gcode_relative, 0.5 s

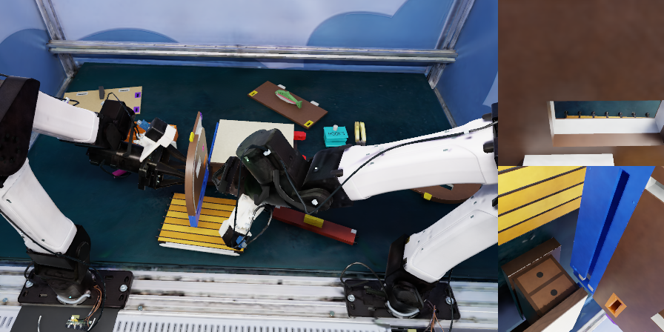R 169 19 127, 54 59 -61, -10 76 65, 62. L 212 113 107, -6 -96 -26, -100 7 -1, 36. Camera -296 -34 686, 67 3 -74, 4 -100 0

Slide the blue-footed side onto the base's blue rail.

T1 G91 G1 X-0.2 Y0.0 Z-0.3 A0.0 B0.0 C0.0 S62.5
T2 G91 G1 X0.4 Y-1.2 Z-0.2 A0.0 B0.0 C0.0 S0.0
